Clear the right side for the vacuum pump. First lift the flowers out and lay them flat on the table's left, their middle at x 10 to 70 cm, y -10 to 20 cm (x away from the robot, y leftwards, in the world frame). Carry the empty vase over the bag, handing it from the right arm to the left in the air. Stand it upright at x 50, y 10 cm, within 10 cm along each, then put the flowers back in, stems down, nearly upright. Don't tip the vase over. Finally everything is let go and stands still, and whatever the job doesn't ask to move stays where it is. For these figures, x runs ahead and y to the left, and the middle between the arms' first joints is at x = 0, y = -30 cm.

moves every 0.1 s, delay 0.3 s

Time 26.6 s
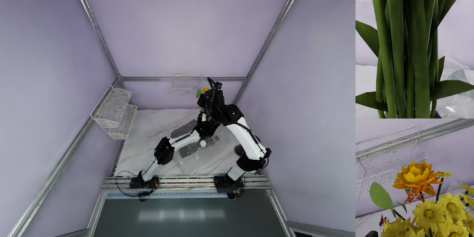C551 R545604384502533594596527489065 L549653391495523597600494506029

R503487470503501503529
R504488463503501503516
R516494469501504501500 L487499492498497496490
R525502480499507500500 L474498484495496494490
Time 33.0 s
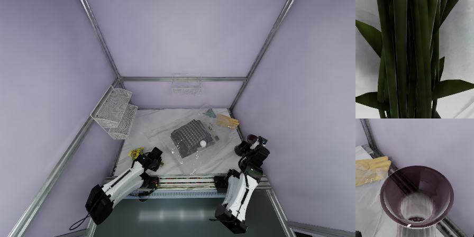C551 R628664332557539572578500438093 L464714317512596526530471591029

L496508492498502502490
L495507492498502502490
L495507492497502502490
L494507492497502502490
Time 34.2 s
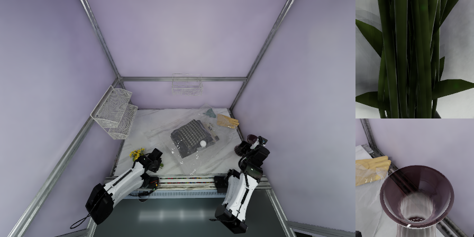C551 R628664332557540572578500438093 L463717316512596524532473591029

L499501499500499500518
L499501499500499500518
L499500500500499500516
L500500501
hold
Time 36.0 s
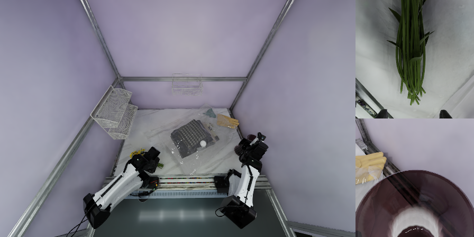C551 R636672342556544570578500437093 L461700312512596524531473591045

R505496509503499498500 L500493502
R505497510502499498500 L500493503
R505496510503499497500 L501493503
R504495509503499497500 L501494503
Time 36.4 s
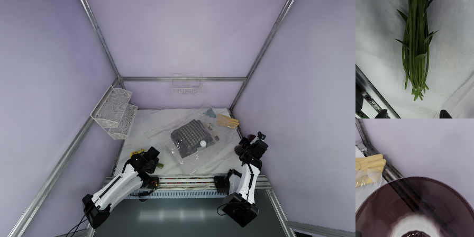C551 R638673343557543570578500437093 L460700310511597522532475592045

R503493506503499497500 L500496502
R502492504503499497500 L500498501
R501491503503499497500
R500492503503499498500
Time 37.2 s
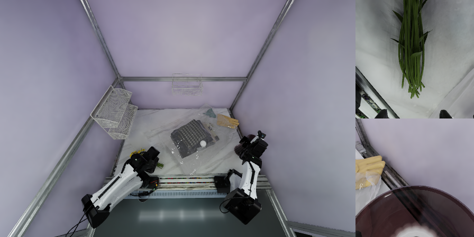C551 R639674345557542570578500437093 L460698311511596524531473591045

R500497501
hold
hold
hold
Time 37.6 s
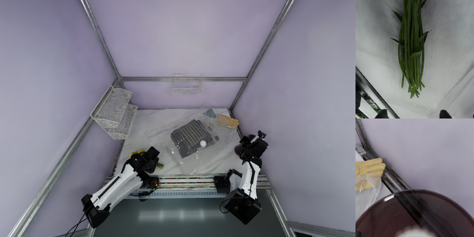C551 R640673346557541571578500437093 L461698311511596524531473591045

hold
R499499500500499500492
R499499500500499500492
R500500500500500500483
R500500500500500500483
R500500500500500500492
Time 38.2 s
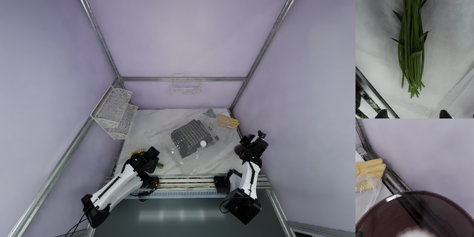C551 R639673346557541571578500438089 L461698311511596524532473591045

R500500500500500500492
R500500500500500500492
hold
hold
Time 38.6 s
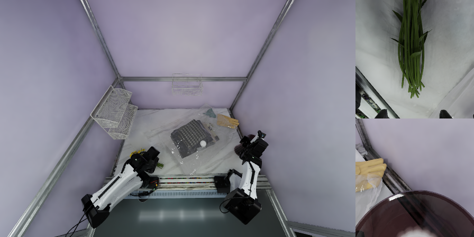C551 R639673346557541571578500438089 L461698311511596524532473591045

hold
R500488500 L500485503505506500540
R500475500 L500469507511512501540
R500455500500495500490 L500457509515517502529
R501435501502490499490 L498455509517519504509
R501415503506485496490 L496460509516520506505
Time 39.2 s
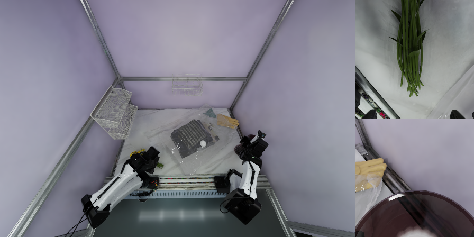C551 R639672346555545570579500438089 L462691313515594531535466587086

R499424507509487493490 L495476505511515507500
R494422510509483492490 L496476507512515507500
R491424509507480494490 L499475510513516507500
R493415507507478496490 L502468515517519505500
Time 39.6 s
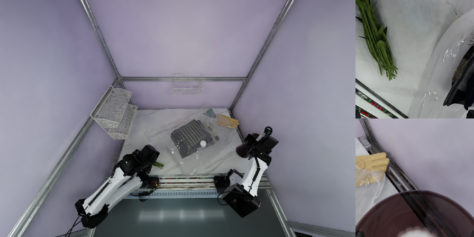C551 R641659344550549572582502442089 L462679315519589542548454575093

R494427506508482493490 L502477513513515504500
R483432510509479492490 L505479515514515504500
R474440511507477494490 L510477517516518503500
R464447516506474497490 L515473522518520502500
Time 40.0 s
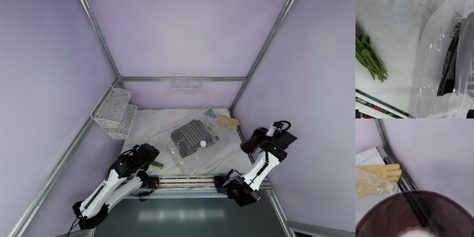C551 R643641345540548578588503453089 L461671317522584550560448561093

R457451519507474495490 L517472526520521501500
R460463515507478495490 L516478521516518501500
R456473517507479496490 L517479520516518501500
R456478518507480497490 L518479520516518500500
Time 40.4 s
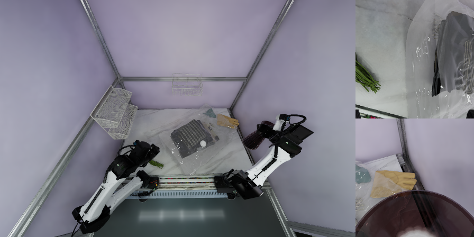C551 R635629349522547586596503474089 L463665322527577557570443543093

R456478519507480495490 L517478521516517500500
R455476519508480496490 L518477523516518500500
R455475519509481496490 L519476523517519500500
R457475519509482496490 L519476523517518500500
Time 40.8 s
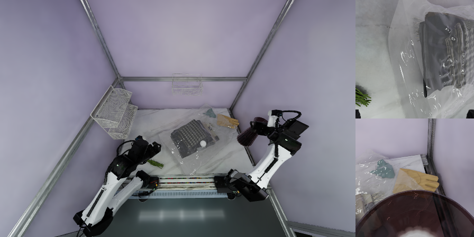C551 R622629354504548588600505493089 L465661327534571562576440527093

R458474519510482496490 L520474522518519500500
R461474520510484496490 L520473522519519500500
R464473520511485497490 L518473522518518500500
R463471522512485497490 L518472522519518500500
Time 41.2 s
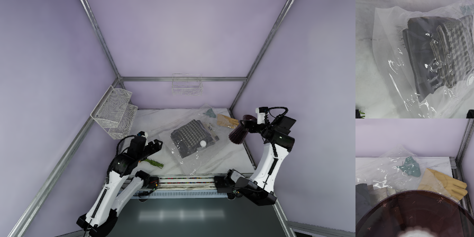C551 R609629358487549586599506511089 L468658331540566564579440512093

R463469522512485498490 L518471522520519500500
R464468522513485498490 L518472521520519499500
R462466521513485499490 L518471521520519499500
R460466520514485499490 L519470520521519499500
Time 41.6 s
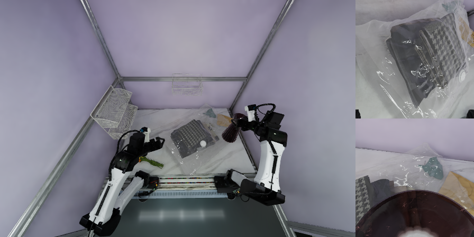C551 R597631364472550582596506529089 L471654336548559564580440494093

R461465518514485500490 L519471519521518500500
R459466516514485501490 L519471519521518500500
R458466515513484501490 L518470519522518500500
R458465513513484502490 L516471518521517499500
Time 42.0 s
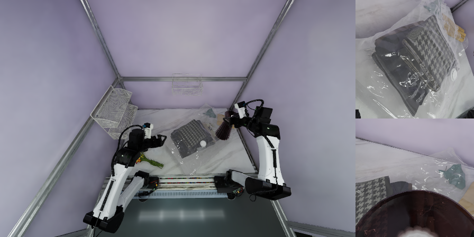C551 R584631369458550576589506545089 L475650341557552563578442476093

R457465511513484502490 L517472517522518499500
R455465508514483503490 L517472516522518499500
R454466506514483503490 L517471515522518499500
R453465504514482504490 L517471515522518499500
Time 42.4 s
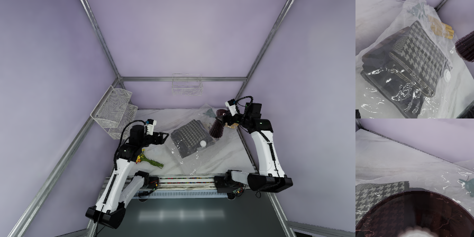C551 R570631372446551567580507560089 L480646346567544560574447457093

R452465502514482504490 L517472515522518499500
R451464501514482505490 L517473513522517499500
R449464498513481506490 L517473513523517499500
R449464496513481506490 L517474512523517500500
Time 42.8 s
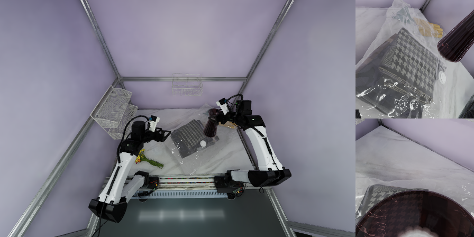C551 R559632373437551559571507570089 L483643350574539555567452444093

R449464495513481507490 L517475512523517500500
R448465493512480507490 L517476512522518500500
R448465492512480508490 L516476511522518499500
R448465492512480508490 L516477511522518499500
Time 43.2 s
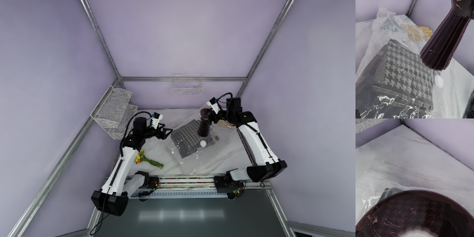C551 R542632372427551546557507582089 L488640355581532549558462428093

R451466490511481508490 L516478509521517499500
R456466491510483508490 L515479507520516499500
R462466491510485508490 L512481506519514499500
R469468491509487508490 L511483503517512499500
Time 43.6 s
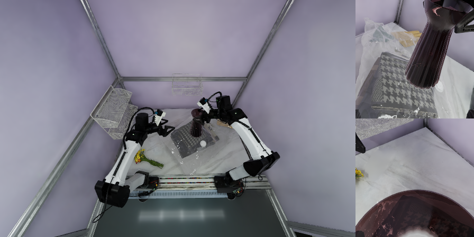C551 R529632371421550535544507590089 L492637358586528542549470418093

R475469490508488508490 L510485502515511498500
R480470491507490508490 L509486501513510498500
R486471492507492508490 L509486503513510498500
R491471492507493508490 L510486504513511499500
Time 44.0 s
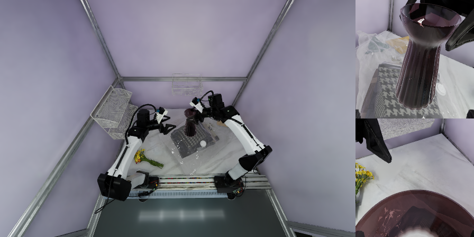C551 R519630371417549528535505594089 L494634361590524537542479412093

R493471493507494508490 L510486504513511499500
R493470493507494508490 L510487503513511499500
R493470493507495508490 L510489502512511499500
R493470493507495508490 L510490502512511499500
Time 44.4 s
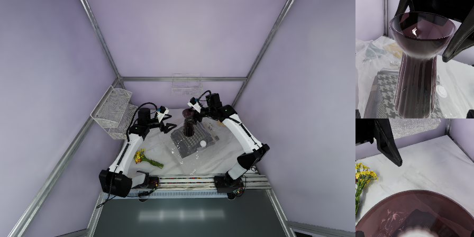C551 R518631370417549526532506594089 L496632363592522533536486408093

R494473494507495507490 L508491501510509499500
R495479496506496506490 L505493499508507498500
R497485498505498504490 L503494497506506498500
R499492499503499502490 L503494497505505498500
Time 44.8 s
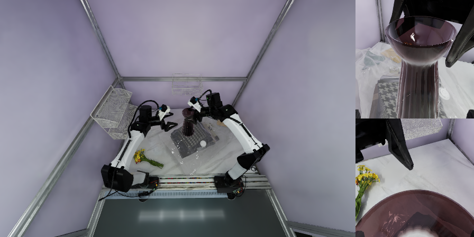C551 R517627369414546524530504595089 L498631364593521529531491405093

R501496499 L503495498505505498500
R502497499 L503495498505505498500
R502498500 L502495499505504498500
R502498500 L501496500504502499500
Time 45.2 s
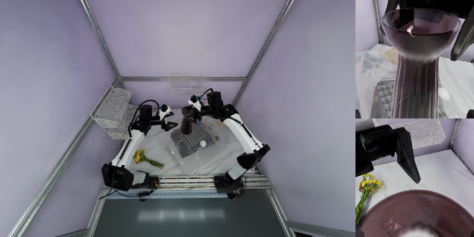C551 R515624369412542523527503596089 L498631364594520527529492405093

R502498500 L500498501
R502498500
R502498500
R502498500
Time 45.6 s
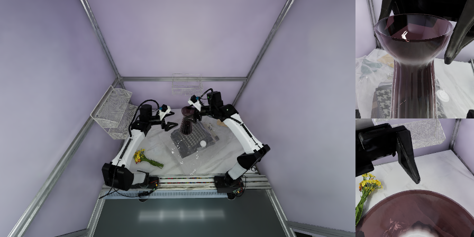C551 R515624369412542523527502596089 L499629363595518525526496403093

R501498499
R501498499
hold
hold
hold
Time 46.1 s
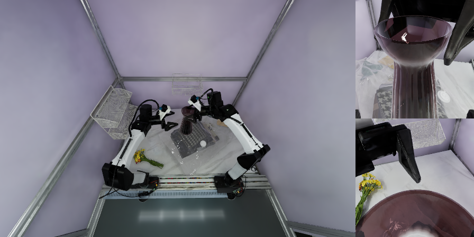C551 R516624369412542524527502596089 L499629363595517525526497403093

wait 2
L514504504
L529507507499500502500
L539509510
L537508512500498502500
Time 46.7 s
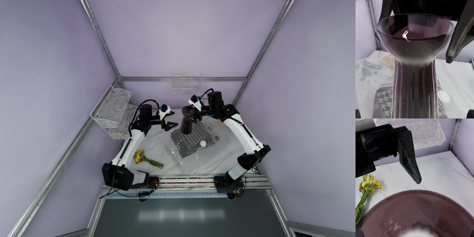C551 R516623369412541524527502596089 L499629363595517525526497403093

L523500512502496501500
L518494511504495500500
L517492510504496499500
L518494509503497499500
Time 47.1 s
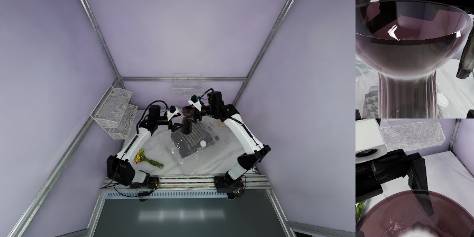C551 R516623369412541524527502596089 L512635365595522521522495403093

L513495508502498499500
L511495508501497499500
L510493506502498499500
L511492505502498499500
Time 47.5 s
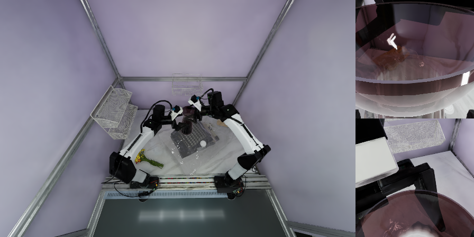C551 R516623369412541524527502596089 L517636367595522523524496403093

L511493505
L510494505
L510495505
L509495504
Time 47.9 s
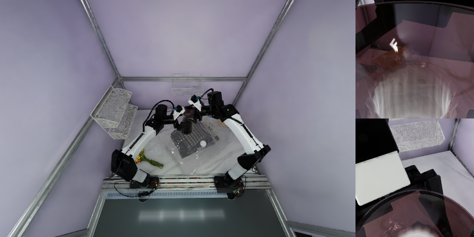C551 R516623369412541524527502596089 L519636368595522523525497403093

L506493503502499498491
L504492503502499498491
L502492502502499498482
L502493502501499499482
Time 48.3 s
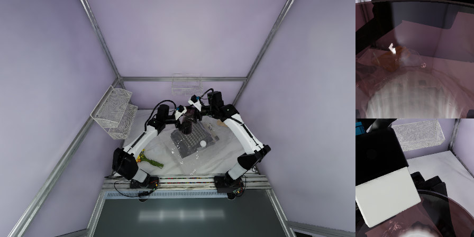C551 R516623369412541524527502596089 L522637368595522523525497403090

L502493502501499499482
L502493502501499499482
L502494501501499499482
L501495501501499499491
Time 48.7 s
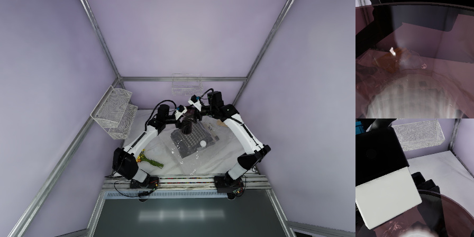C551 R516623369412541524527501596089 L522636369595522524525497403067

L501495500501499499491
L502495500501499499491
L501495500
L501495500
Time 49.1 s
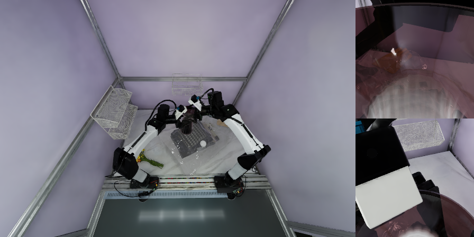C551 R516623369412541524527501596089 L522636369595522524525498403067

R499502501 L501496501
R499502501 L500496501
R499502501 L500496501
R499502501 L500496501
R499502501 L500496501
R499502501 L500497501
R499503501 L500497501
R499503501 L499497501
R499503501 L499497501
R499503501 L499497501
R499503501 L499497501
R499503501 L499498500
R499503500 L499498500
R499503500 L499498500
R499503500
R499503500
R499503500
R499503500
R500503500499501500514
R500503500499501500506
R500504500499500499505
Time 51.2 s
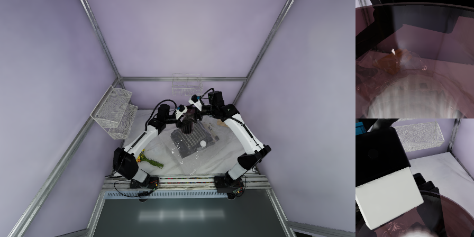C551 R516622369412541524527501596089 L522635369595521524525497403067

R503507497497500498500 L500498497
R503508496496499498500 L500498495501504499490
R503508496496499498500 L500498495501504499490
R515508492496499498500 L486498492501503499490
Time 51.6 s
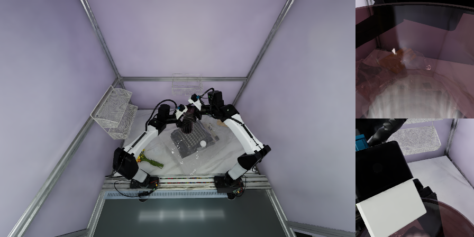C551 R515621370412539526528499596093 L522636370594522528529497404067

R527507489497499498500 L472498489501503499490
R535506487498500500500 L461498496501499499490
R538502490 L455498504502495499490
R528501493501500502500 L467498504502496499490
R522502496502501504500 L472503508501495499490
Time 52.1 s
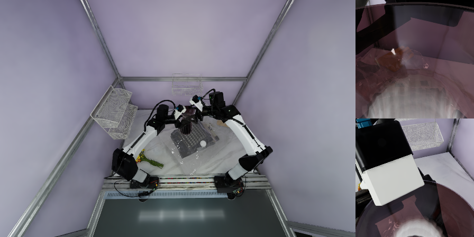C551 R521623367412540525528501596093 L516636370593522528530495405067

R521505498502502506500 L472505513501493499490
R523503500503504508500 L469505518501491499490
R516495503504503507500 L477501513502494499490
R515492503505504509500 L476498515504492499490
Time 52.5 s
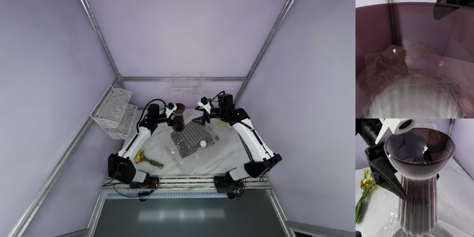C551 R529624364411538527530502595093 L504636375590522538540496408067

R517493504505505511500 L474498519504491499490
R523498504504507512500 L468500524503488499490
R516494505504505510500 L475500519503490499490
R515490505506505511500 L474504522502489499490
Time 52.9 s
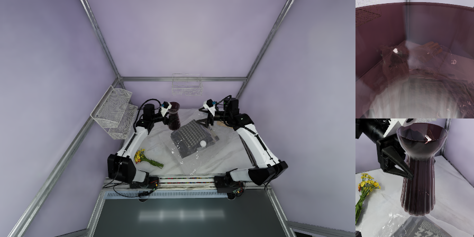C551 R535624363410530532534501594093 L496637381586522547549495413067

R517491506506506512500 L473507524502488499490
R523495506505507512500 L469510528501487499490
R517492506505506509500 L463514532501484499490
R509489506504503506500 L461517535501483499490
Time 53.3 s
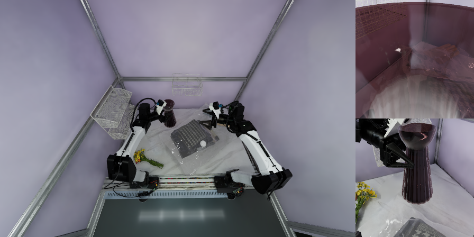C551 R540625362409520538539502592093 L487636387580520557559496419067

R503492506503501504500 L464518532501483500490
R503497506 L465519531501483500490
R504500506 L464519531502483500490
R504502507 L464518530503483500490
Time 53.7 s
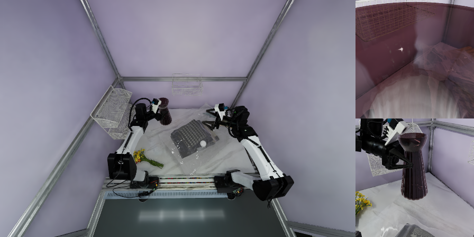C551 R543623362410511541542501591093 L475640396569521570572495430067

R503502506 L463521530503482500490
R502503505 L463522529503482500490
R501504504 L464521527504482500490
R501504503 L463521527504482500490
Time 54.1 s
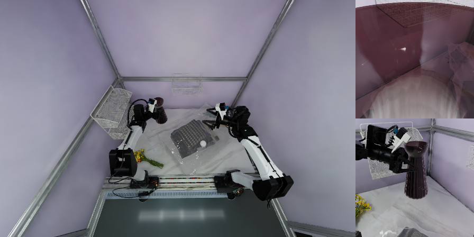C551 R544622363410509542542500591093 L463647404554522581584495445067

R500503502 L462522526505481501490
L463520525505482501490
L462521525505481501490
L462521525506481501490
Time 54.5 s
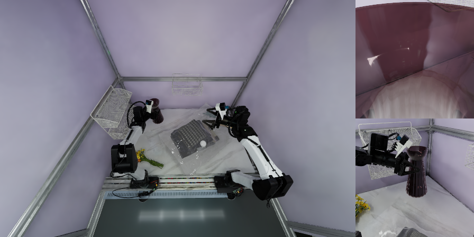C551 R544623364410510542542501591093 L453655411540524589592495460067

L463519523506481501490
L465523520506482501490
L466526517506483501490
L472520513507486502490
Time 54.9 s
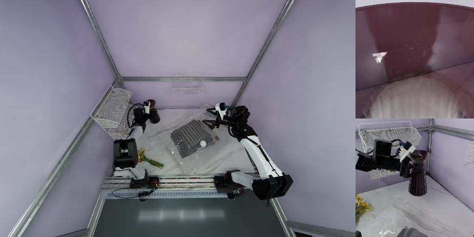C551 R544623364410510542542501591093 L445663417526525593597495474067

L477521509506489502490
L482518506507492502490
L486516505508493501490
L488510504507495501490
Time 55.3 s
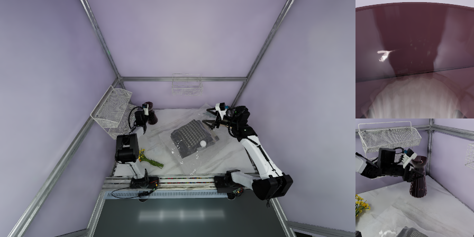C551 R544623364410510542542501591093 L437674420513526596599496487067

L490508502507496501490
L491505502507496501490
L492504502507496502490
L493506502506497502490
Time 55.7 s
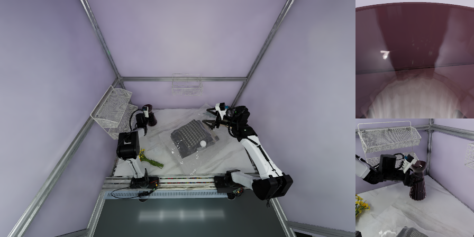C551 R544623364410510542543501590093 L435681421510526596599496490067

L493506501505497501490
L494506500505498501490
L494506500505498501490
L494506500505498501490
